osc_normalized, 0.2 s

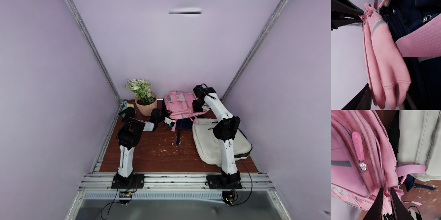R 477 -179 147, 17 4 -98, -98 2 -17, 12. L 485 20 100, 61 -74 -28, -18 21 -96, 46. Camera -51 61 790, 64 1 -77, 0 -100 -1

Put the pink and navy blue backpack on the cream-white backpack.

[-0.012, -0.019, -0.023, -0.015, 0.021, -0.001, 0.44, 0.001, 0.006, 0.000, -0.002, 0.002, -0.004, 0.50]
